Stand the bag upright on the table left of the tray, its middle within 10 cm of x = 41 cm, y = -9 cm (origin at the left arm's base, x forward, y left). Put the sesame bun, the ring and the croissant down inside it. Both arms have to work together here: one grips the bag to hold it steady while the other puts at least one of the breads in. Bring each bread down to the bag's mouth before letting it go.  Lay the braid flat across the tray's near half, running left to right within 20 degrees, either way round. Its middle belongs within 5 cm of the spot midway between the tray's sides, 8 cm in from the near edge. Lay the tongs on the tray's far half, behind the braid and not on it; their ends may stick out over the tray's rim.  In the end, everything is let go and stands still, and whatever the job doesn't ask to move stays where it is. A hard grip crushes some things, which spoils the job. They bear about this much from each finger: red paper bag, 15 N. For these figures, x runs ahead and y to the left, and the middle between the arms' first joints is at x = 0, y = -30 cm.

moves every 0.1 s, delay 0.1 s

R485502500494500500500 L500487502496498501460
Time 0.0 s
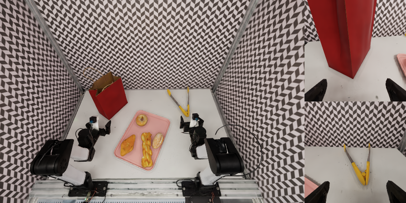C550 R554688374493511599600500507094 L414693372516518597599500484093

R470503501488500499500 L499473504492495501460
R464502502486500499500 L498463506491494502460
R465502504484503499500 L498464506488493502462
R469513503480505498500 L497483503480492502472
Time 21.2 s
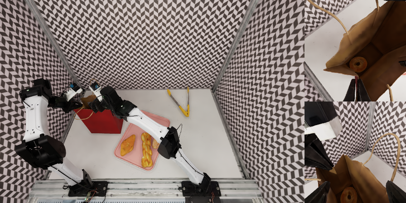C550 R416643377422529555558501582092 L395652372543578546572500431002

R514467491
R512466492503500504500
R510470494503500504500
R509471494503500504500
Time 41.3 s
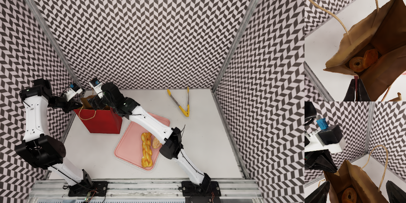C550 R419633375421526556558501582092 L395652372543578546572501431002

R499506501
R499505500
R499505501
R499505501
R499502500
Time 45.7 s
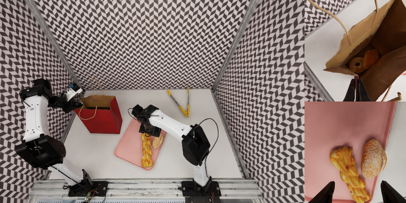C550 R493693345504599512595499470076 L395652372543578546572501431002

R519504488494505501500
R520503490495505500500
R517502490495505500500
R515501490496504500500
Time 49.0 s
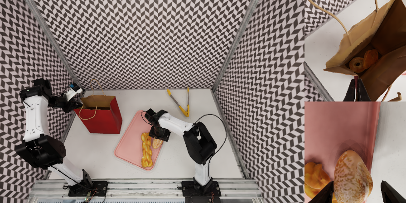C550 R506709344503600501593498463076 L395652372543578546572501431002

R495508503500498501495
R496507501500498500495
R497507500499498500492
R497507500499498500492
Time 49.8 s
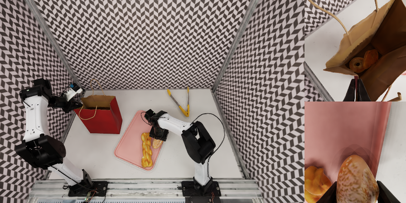C550 R505711345502600502594499465058 L395652372543578546572501431002

R499500499500500500492
R499500499500500500492
R500500500500500500492
R500499500500501500495
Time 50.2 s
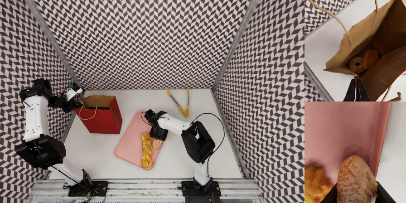C550 R505711345502600502594499465052 L395652372543578546572501431002

R500499500500501500495
R500491500500500500506
R500482500
R501468498502500500500
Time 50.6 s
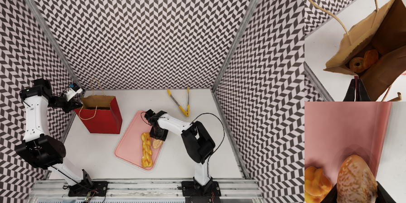C550 R505711345502600501594498465052 L395652372543578546572501431002

R501455499504500500500
R504444496507500499500
R506435494510500498500
R506449494509501498500
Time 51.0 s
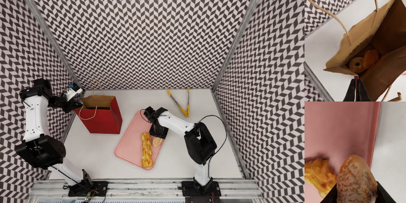C550 R505702345503600503594498465052 L395652372543578546572501431002

R506467495506501498500
R506484497503502498500
R505490499502502498500
R502489500503501500500
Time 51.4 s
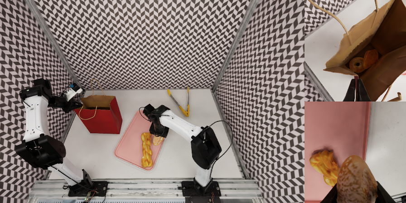C550 R506694344505600507594498466052 L395652372543578546572501431002

R501489501503501500500
R500490502504501501500
R499490502503500501500
R499492501
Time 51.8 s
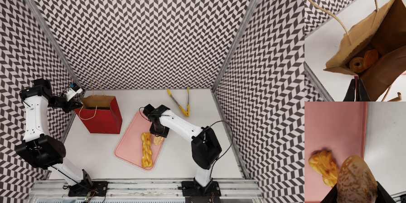C550 R507693344506600508594497465052 L395652372543578546572501431002

R499496501
hold
hold
hold
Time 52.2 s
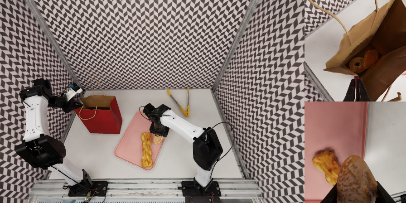C550 R507691344505599509594499465052 L395652372543578546572501431002

R483486505505494499500
R466472510511489497500
R452461515516484496500
R452466517516483494500
R461475516515483491500
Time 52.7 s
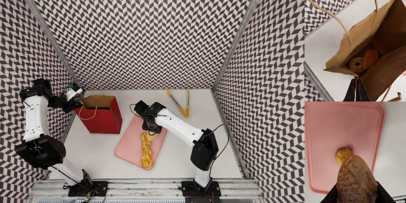C550 R494678347500597524597506476052 L395652372543578546572501431002

R466477516515483490500
R467477516516482491500
R466475516517481492500
R467477516517481493500
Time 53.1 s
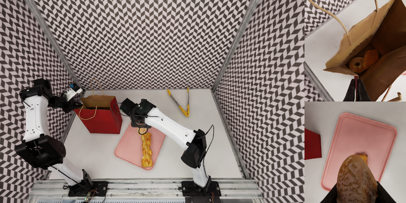C550 R481667351498591541600505495052 L395652372543578546572501431002

R467478516517481494500
R467481516518480496500
R465480516519480498500
R464480516519479501500
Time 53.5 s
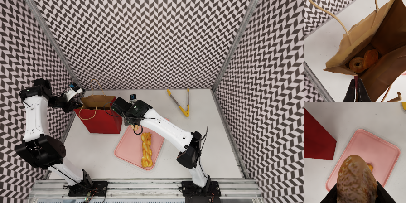C550 R472657353490583554599502515052 L395652372543578546572501431002

R464476515520479503500
R466473514520479505500
R467467512521479508500
R468463511521478511500
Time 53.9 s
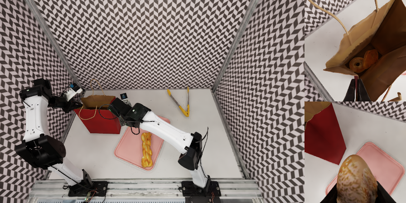C550 R462653356477573564593498537052 L395652372543578546572501431002

R468463509521478513500
R464463509520477515500
R462463509519476516500
R460463511519476517500
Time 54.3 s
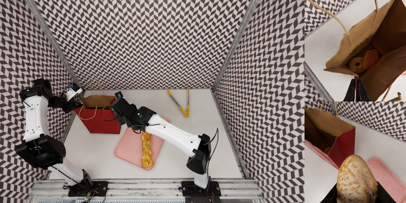C550 R457646357460562568585498552052 L395652372543578546572501431002

R459462511518476518500
R457460515518477519500
R455458517518477520500
R451463520517480519500
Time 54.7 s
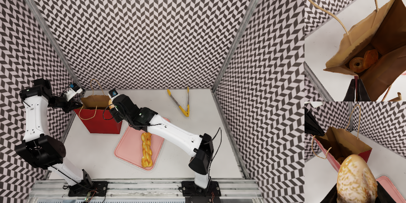C550 R447638359440546565573500568052 L395652372543578546572501431002

R447471524515483517500
R445477526513485515500
R448486527510488512500
R452491528508491510500
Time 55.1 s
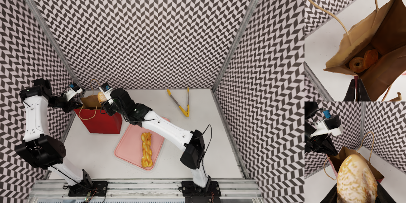C550 R432631367425529559562501578052 L395652372543578546572501431002

R455496530507494508500
R467500522505495505500
R474517519502496501500
R477532518499497497500
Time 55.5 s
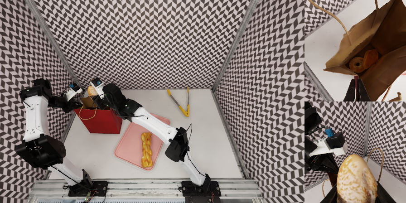C550 R421629373422522558560501580052 L395652372543578546572501431002

R479532518499497497500
R482538516497497495500
R488542513496497493500
R492535510497497495500
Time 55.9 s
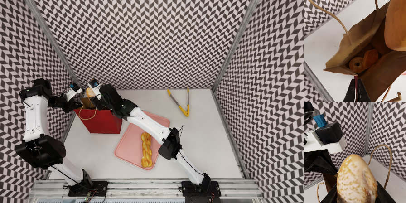C550 R417636376422526557559501580052 L395652372543578546572501431002

R493530509498498496500
R494522508499498498540
R494518508500498499540
R493516508500498500524
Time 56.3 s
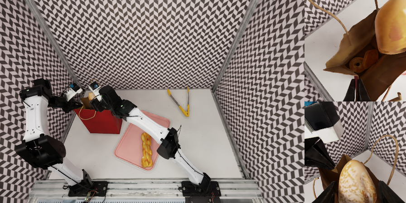C550 R416641376423531556559501581080 L395652372543578546572501431002

R493516508
R493516508
R493516508
R494514508
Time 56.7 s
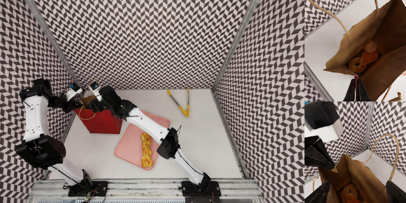C550 R416642376423531556559501581092 L395652372543578546572501431002

R504489500502498502500
R514462491504499504500
R514457489504499505500
R514455490504500505500
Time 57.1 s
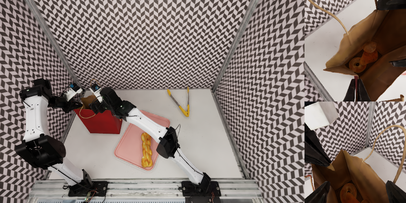C550 R416646377423533554558501582092 L395652372543578546572501431002

R512459492504500505500
R510468493503500504500
R509471494503500503500
R509471494503500503500
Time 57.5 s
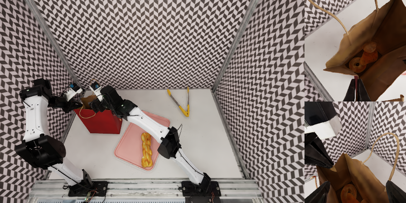C550 R417642377422531555558501582092 L395652372543578546572501431002

R508473494502500503500
R506478495502500503500
R503487497
R501497499
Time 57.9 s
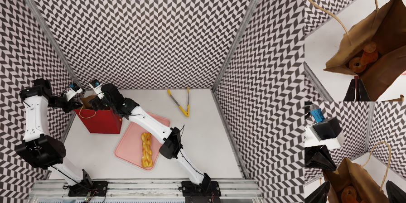C550 R419634375421527555558501582092 L395652372543578546572501431002

R498505500
R498507501
R498507501
R498507501
R498507501
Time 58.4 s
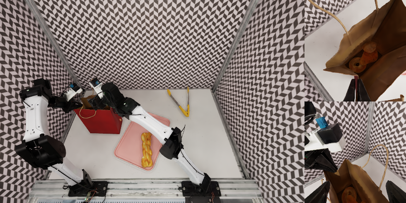C550 R419634375421527555558501582092 L395652372543578546572501431002

R498505501
R498502501
hold
hold
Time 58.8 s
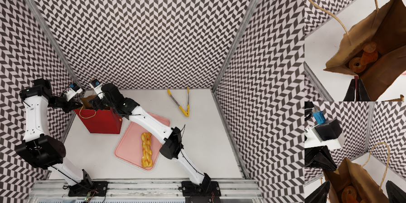C550 R419635375421528555558501582092 L395652372543578546572501431002

R511500492499501499495 L500500500500500500512
R524501483498501497495 L501500500500500500512
R536500476497502495492 L500499501501500500507
R530481481500502500493
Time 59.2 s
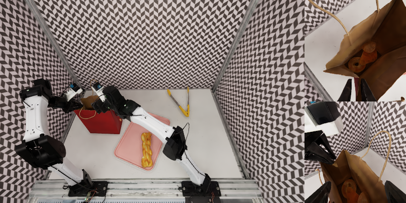C550 R423642373423535554558501582087 L395652372544578545572500431013

R529477482500505501495
R531490482498507497500
R535511478493509492500
R535521476490511488500 L499491500502499500500
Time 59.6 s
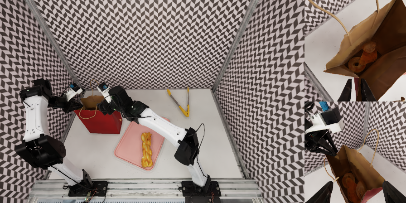C550 R434636366427537557561500579082 L395652372543578545572500431013

R536526475487514485500 L498483498502498499500
R527522483489512488500 L498483498502499499500
R526527485488513487500 L494472493505495496500
R527531487486515486500 L492468488507493492500
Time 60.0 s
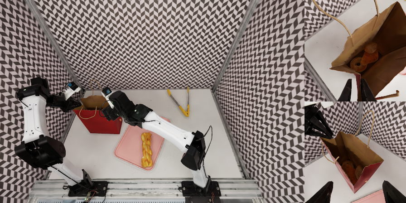C550 R441641360436550559568501573082 L393648372542577549573503432013

R523526489488513488500 L493471488506493492500
R522525488487514487500 L493464484511491491500
R521530489486515486500 L494460481515489490500
R522540488483517484500 L496468484513491492536
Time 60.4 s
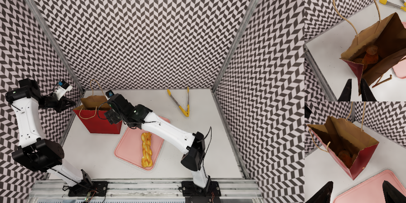C550 R446645357446560560575502566082 L389642368542571556580501440013

R524552486480518482500 L500478492509495495536
R528558483478519481500 L504488502505500496519
R532557481477519481500 L503497505502501497500
R535554478478519483500 L503499504501501497500
